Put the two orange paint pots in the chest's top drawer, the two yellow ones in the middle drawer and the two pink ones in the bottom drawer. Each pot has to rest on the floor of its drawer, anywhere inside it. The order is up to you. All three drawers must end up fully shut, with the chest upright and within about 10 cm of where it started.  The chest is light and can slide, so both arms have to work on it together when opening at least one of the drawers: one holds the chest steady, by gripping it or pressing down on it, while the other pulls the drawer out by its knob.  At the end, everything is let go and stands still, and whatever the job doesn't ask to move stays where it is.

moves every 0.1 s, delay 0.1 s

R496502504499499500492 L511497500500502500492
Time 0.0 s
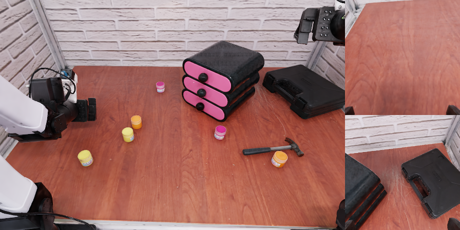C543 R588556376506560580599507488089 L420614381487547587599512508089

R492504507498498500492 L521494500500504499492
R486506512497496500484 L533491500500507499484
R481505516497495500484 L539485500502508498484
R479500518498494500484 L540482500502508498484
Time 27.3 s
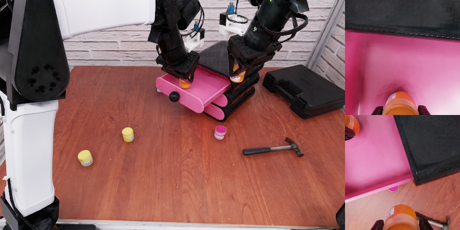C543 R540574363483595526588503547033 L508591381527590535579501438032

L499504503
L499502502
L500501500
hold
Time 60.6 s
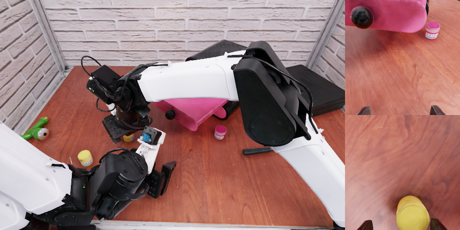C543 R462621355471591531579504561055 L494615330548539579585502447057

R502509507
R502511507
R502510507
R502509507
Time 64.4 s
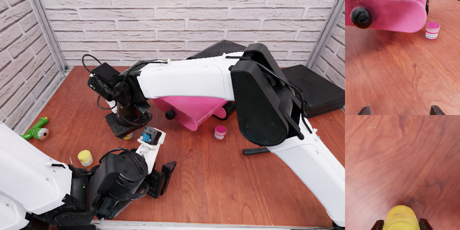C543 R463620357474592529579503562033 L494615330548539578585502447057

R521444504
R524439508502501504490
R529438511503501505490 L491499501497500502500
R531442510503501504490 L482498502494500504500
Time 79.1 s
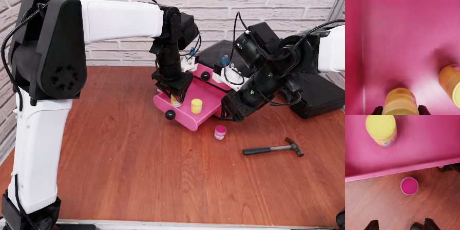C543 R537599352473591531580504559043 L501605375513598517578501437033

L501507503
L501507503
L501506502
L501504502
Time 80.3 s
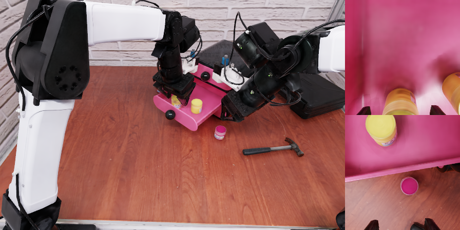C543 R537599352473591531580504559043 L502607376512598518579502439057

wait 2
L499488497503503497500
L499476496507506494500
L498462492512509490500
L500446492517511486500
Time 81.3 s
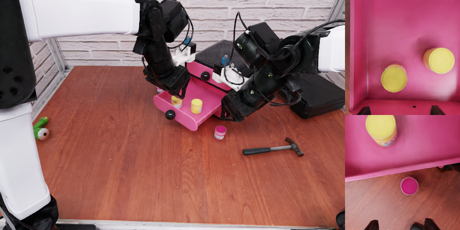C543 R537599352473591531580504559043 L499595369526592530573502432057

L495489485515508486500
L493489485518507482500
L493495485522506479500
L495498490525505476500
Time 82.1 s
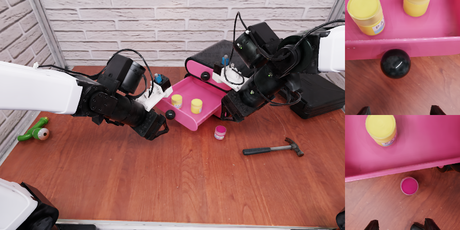C543 R537599352473591531580504559043 L490611351549574546568500427057

L519477527524498479500
L519480528522497481500
L520487527519497483500
L521487528519496483500
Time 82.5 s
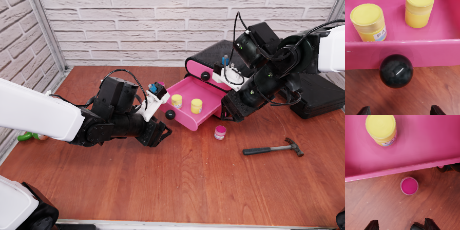C543 R537599352473591531580504559043 L493613355557559557570501428057

L524480531518497484500
L526475532516498486500
L530470536514498489500
L535467542512499491500
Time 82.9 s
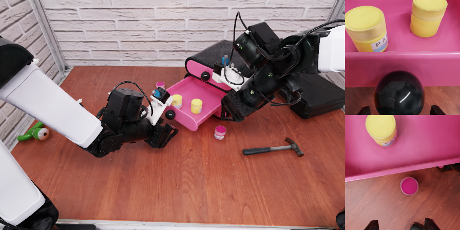C543 R537599352473591531580504559043 L498617361560551562572501430057

L538469544510499492500
L537473543509499493500
L536476542508499494500
L536478540506500495500
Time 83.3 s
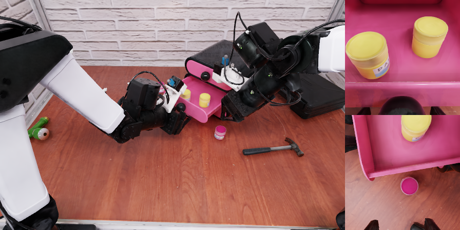C543 R537599352473591531580504559043 L509614373561545565572502431057

L532482536505500496500
L528486531503500497500
L519490521503500498500
L514492515
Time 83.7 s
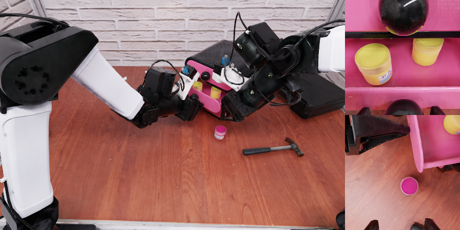C543 R537599352473591531580504559043 L518611383562542566572502431057

L510492512
L511491512
L512490513502500498500
L512489513502500498500
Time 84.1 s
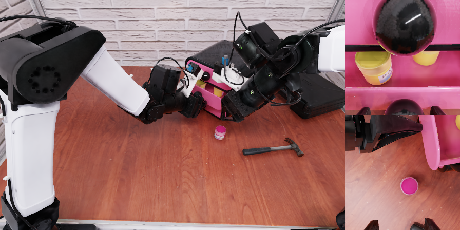C543 R537599352473591531580504559043 L521611386562542566572502431057

L513489513503500498500
L510489510503500498500
L510489509503500498500
L510489509503500498500
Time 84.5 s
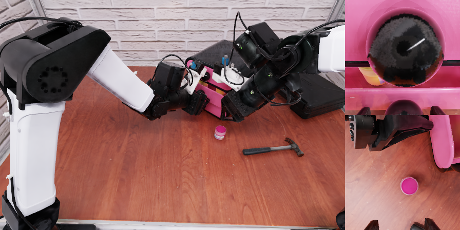C543 R537599352473591531580504559043 L523611388562543566572502431057

L510489510503500497500
L510488510503500497500
L510488511503500497500
L510488510503500498500
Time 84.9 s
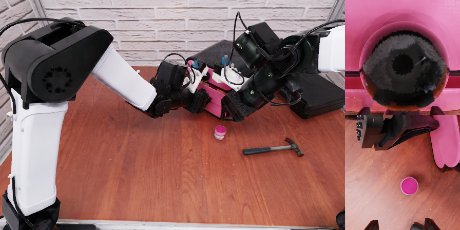C543 R537599352473591531580504559043 L525611390562543566572502431057

L509488509503500498500
L507489506503500498500
L505490505503500498500
L505490505503500498500
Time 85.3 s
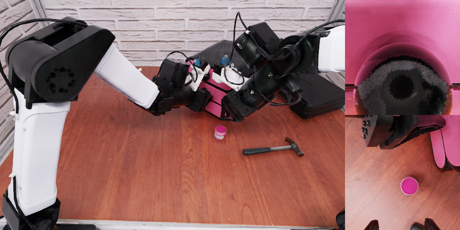C543 R537599352473591531580504559043 L526610391562543566572502431057

L505490505503500498500
L505490505503500498500
L504491505503500498500
L503493504
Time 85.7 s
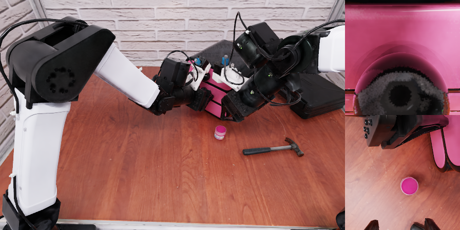C543 R537599352473591531580504559043 L526609391562542566572502431057

L502494503
L502494503
L502494503
L502494503
L502494503
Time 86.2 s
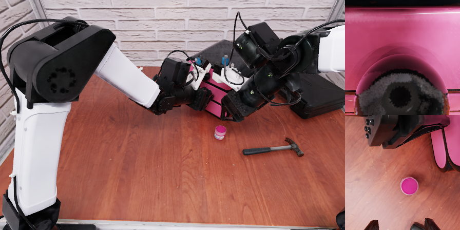C543 R537599352473591531580504559043 L527609391562542566572502431057

L501495502
L501495502
L501495501
L500496501
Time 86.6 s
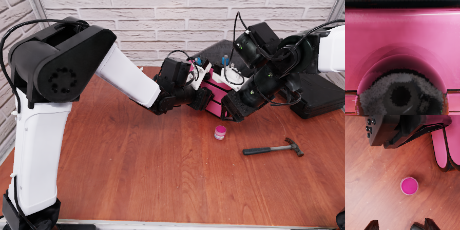C543 R537599352473591531580504559043 L527609392562541566572502431057

L500496501
L500496501
L500496501
L500497500
hold
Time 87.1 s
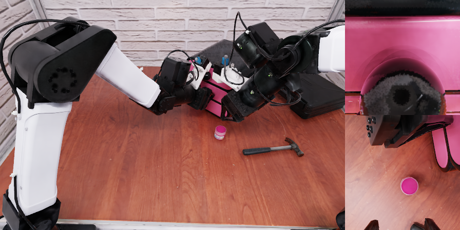C543 R537599352473591531580504559043 L527608392562540567572502431057

hold
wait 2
R500500500501500500510 L493498490498500497500
R500500500501500500510 L487496481496499495500
R500511503501500500506 L484498478493499493500
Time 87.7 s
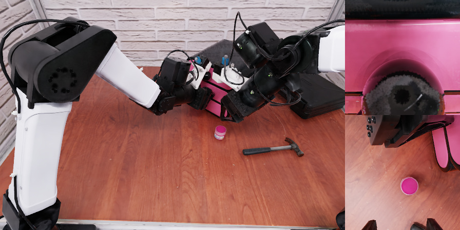C543 R537599352473591531580504559050 L527608392563539567573502431057

R499521507 L482503477491499493500
R499532511 L485510482490499493500
R498538516 L486519482488500494500
R496535517502503501500 L487523485488500495500
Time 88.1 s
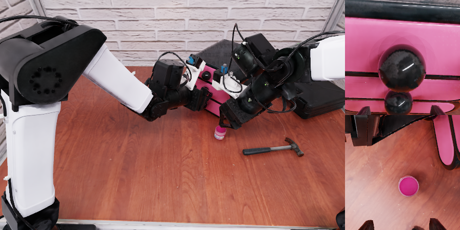C543 R538607352474592530581504558053 L524605387565535567573494432057

R494529518503505502500 L487522487488500495500
R493514515504505503500 L488519490490500497500
R493508513504504503500 L488522490490500498500
R494505511504504502500 L488526489489500499500
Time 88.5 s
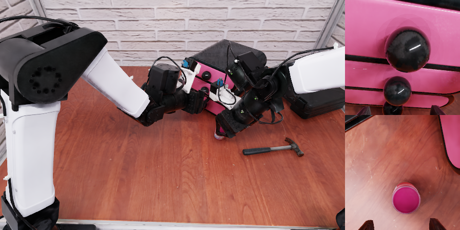C543 R538617355475592530583504556053 L523606385567533566573486433057

R495509509503503501500 L487530489488500499500
R497512507502503500500 L486533488487499499500
R498513507 L486536488487499499500
R497512507 L486539487486500499500
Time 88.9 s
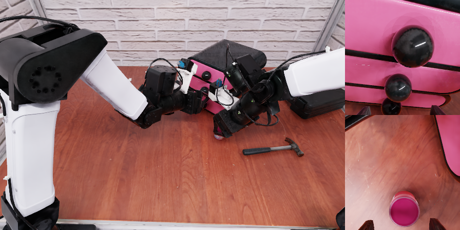C543 R537619357475591532584504554053 L522607385568531566572480434057

R498508506 L488538488487500501500
R498507506 L488536489488500501500
R498507506 L488534488488500501500
R498508505 L488535488489500502500
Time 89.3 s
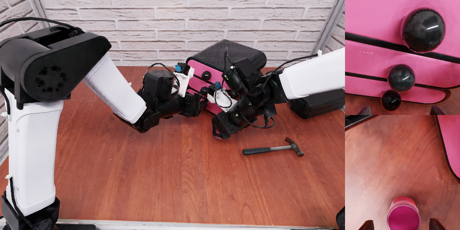C543 R536622358475591533584504554053 L521609384569531565572475435057

R498509504 L488534489489500503500
R498510504 L489532490490501504500
R498509504 L489530490490501504500
R499507504 L489530490490501505500
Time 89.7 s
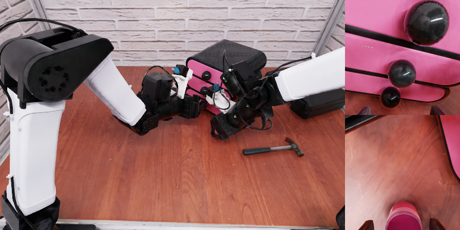C543 R536624359475591533584504554053 L521610383570530565571473435057

R500504503 L489531490490500505500
R500502503 L491528491491500505500
R500502502 L494522493493500504500
R500502501 L497513496495500503500
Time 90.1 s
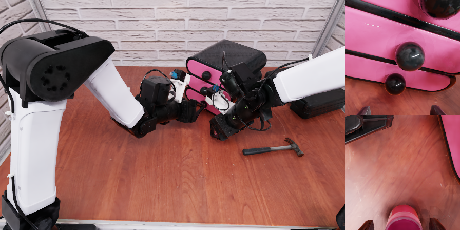C543 R535625359474591533584504554053 L519616381569535563572471437057

R500502501 L498505498
R500502500
hold
L500497501
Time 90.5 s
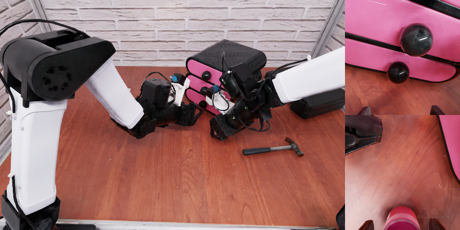C543 R536625360475591534585504553053 L518619380568539561573470438057

L501497501
L501496501
L501497501
L501497501
L501497501
L501496501
L500497501
L500497501
L500497501
L500497501
L501497501
L501497501
L501497501
L501497501
L500497501
L501497501
R500500500500500500492 L501497501
R500500500500500500492 L500497501
R500500500500500500484 L501497501
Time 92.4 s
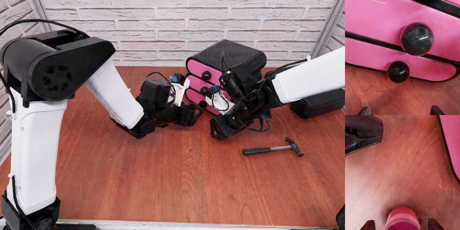C543 R535625360475591534585503553048 L518619380568540561573470438057

R500500500500500500484 L501497501
R500500500500500500484 L501497501
R500500500500500500484 L501497501
R500500500500500500492 L500498501
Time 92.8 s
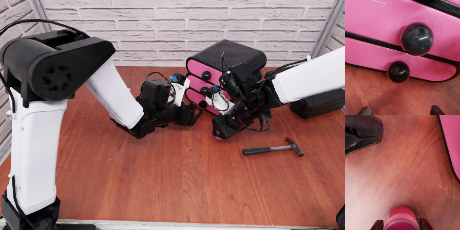C543 R535625360475591534585503553034 L518619380568540561573470438057

R500500500500500500492 L501497501
R500500500500500500492 L501498501
L500498501
hold
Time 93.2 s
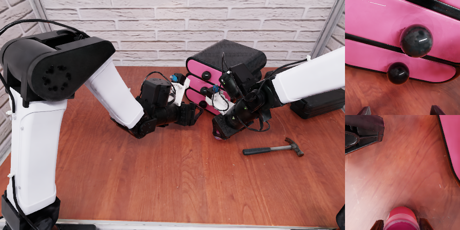C543 R535625360475591534585503553033 L518619380568539561573470438057

hold
R501494500
R501488499
R501480498 L505503506
R502471498500499500490 L511506513
R501463500 L513508514
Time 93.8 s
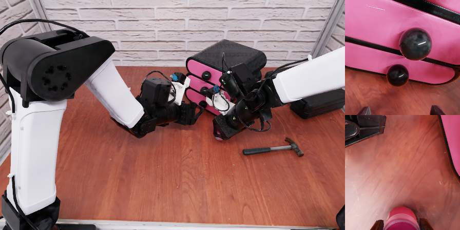C543 R536625359476592532585503553033 L519617382569538562572471437057

R498457503502497502490 L511518510
R498456503503497502490 L507528503495500503500
R499458501502496501490 L506530502494500504500
R500463501501496501490 L506528503495500504500
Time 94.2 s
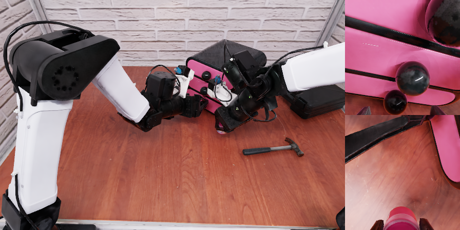C543 R536616359476592533584503553033 L523614387570534563572471437057

R500466502501496501490 L506526504495500503500
R499469505501497501490 L506527503495500503500
R498471505502497502490 L505528501494500504500
R497472507502497502490 L504528499494500504500
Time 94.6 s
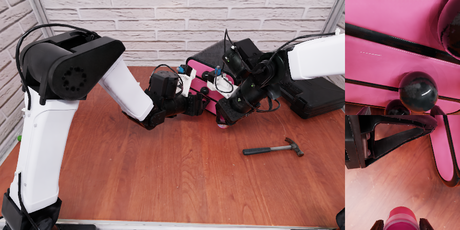C543 R536610359476592531583503556033 L524615389569533564572471437057

R498476505502498502490 L503526497494500504500
R498480505502498502490 L504527498495501504500
R499484504502499502490 L506528499495501504500
R499485504503499502490 L506528499495501504500
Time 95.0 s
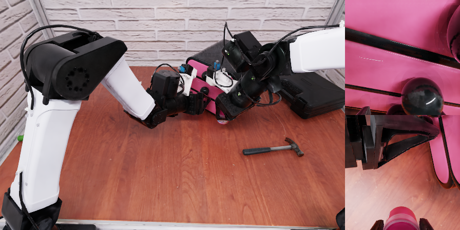C543 R535607359476592530582503557033 L525615391569533564572471437057

R499485505503499503490 L506528498494501504500
R499485505503499503490 L506528498494501504500
R499485505503499503490 L506528498494501504500
R499487504503499502490 L505528496494501504500
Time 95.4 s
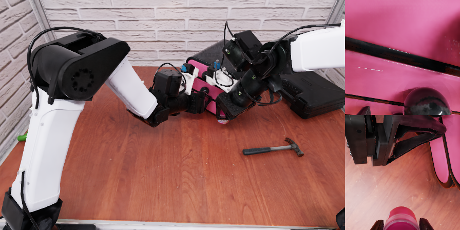C543 R535606359475592530582503557033 L527616393569533564572471437057

R499492502 L504527495495501504500
L503526495495501504500
L503526495495501503500
L503522495496500503500
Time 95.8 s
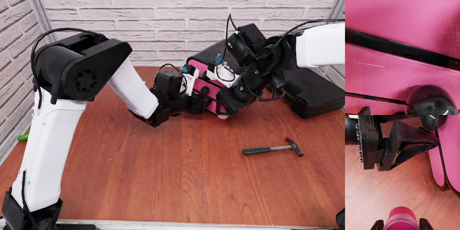C543 R535603360474591533581503558033 L527618393569535563572471437057

L501516495497500502500
L500509496
hold
L498498501
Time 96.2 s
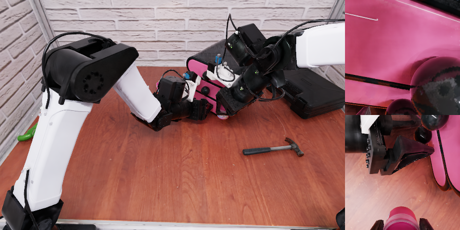C543 R535603360474591532581503558033 L528623391568539562573470438057

L498498501
L498498501
L498498501
L499498500
L499498500
L500498500
L499498500
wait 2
L500498500
L501497500
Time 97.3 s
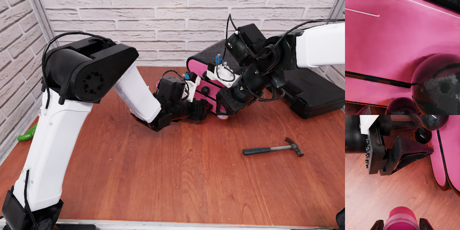C543 R535603360474591532581503558033 L528623391568539562573470438057

L501498500
L500498500
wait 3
L500498500500500500492
L500498500500500500492
L500498500500500500484
L500498500500500500484
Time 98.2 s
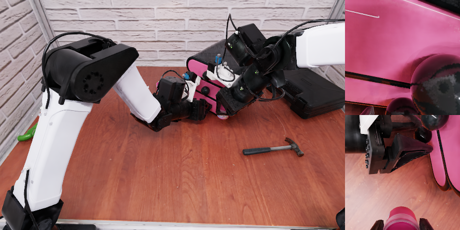C543 R535603360474591532581503558033 L528623391568539562573470438048

L500498500500500500484
L500498500500500500484
L500498501500500500484
L500499501500500501484
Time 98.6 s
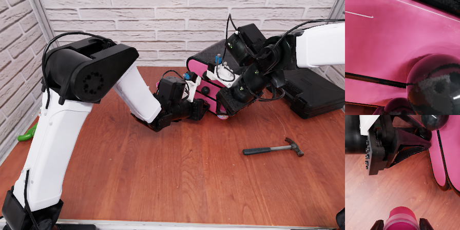C543 R535603360474591532581503558033 L528623391569538562572470438030

L500499501500500501492
L500499501500500501492
L500499501500500500492
hold
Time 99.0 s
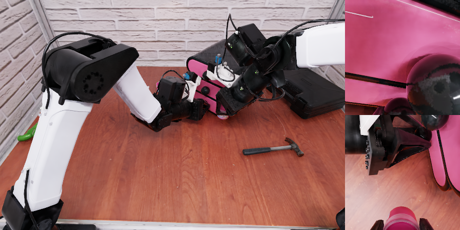C543 R535603360474591532581503558033 L528623391569538561572470438029

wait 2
L493495493
L486492485
L477492475
L473491472
L472490472503500498490
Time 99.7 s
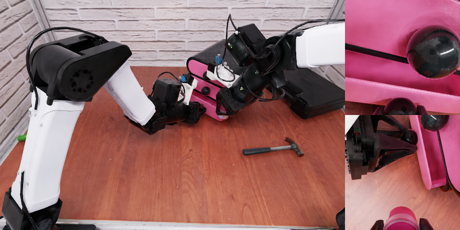C543 R535603360474591532581503558033 L523623384568542560573470439030

L472490473504500497490
L475490477504500497490
L478490481504500496490
L485490488505500496490
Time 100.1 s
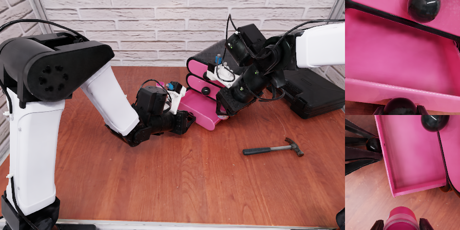C543 R535603360474591532581503558033 L514623374567544560573470439030

L489490493505499496490
R493500507 L491490497505499496490
R486500513 L492491498505499496490
R476499519 L492492497505500496490
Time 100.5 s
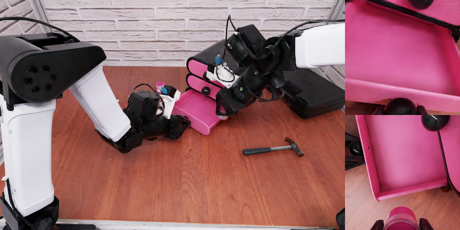C543 R535604360474591531581503558033 L510623370567544560573470439030

R468492524 L492493498505500496490
R471490520502501502490 L491494497505499496490
R477492514 L491496497504499497490
R485498510 L490497497504499497490
